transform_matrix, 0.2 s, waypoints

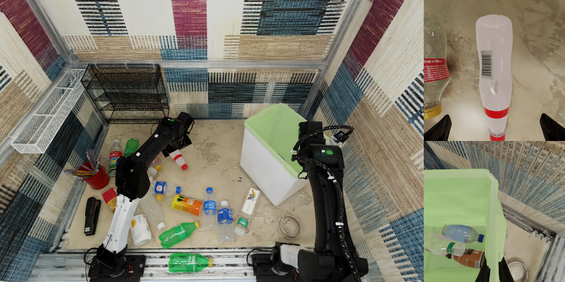R 265 -422 306, 35 -59 -73, -86 -51 1, 8. L 481 126 95, 27 19 -94, 55 -83 -1, 93. Camera -107 -49 914, 61 -1 -79, -1 -100 0
right matrix: 0.378 -0.858 0.349 0.265 -0.622 -0.514 -0.591 -0.422 0.686 0.007 -0.727 0.306; gripper: 0.008
left matrix: 0.787 0.555 0.270 0.481 0.520 -0.832 0.194 0.126 0.333 -0.012 -0.943 0.095; gripper: 0.093

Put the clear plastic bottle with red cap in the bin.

right gripper: 0.000
left matrix: 0.777 0.570 0.267 0.505 0.535 -0.822 0.199 0.140 0.332 -0.012 -0.943 0.037
